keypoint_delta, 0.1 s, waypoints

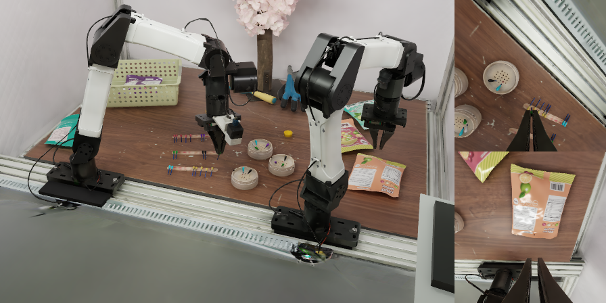R 370 688 1058, 1 100 4, 95 1 -30, 11. L -23 725 1093, 3 97 -25, -91 -7 -41, 4. Camera 828, 0 56 83, 100 0 0

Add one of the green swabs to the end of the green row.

R499500500501500500500500499 L494506512520504513504503521
